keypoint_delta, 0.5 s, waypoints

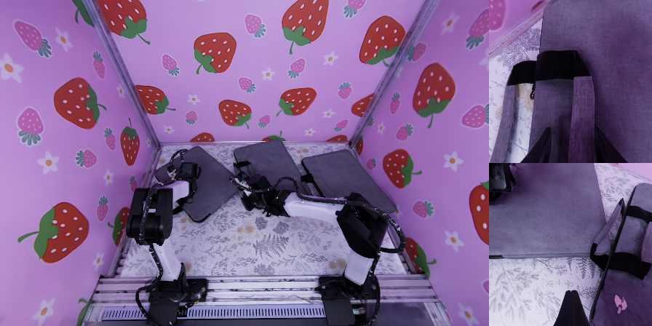R -10 761 458, -52 66 55, 72 0 69, 0. L -312 829 531, -48 75 45, 72 5 69, 41. Camera 879, -1 77 64, 100 1 0

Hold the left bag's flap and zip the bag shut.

R501500501498500498498500498 L466445488545495521519498540
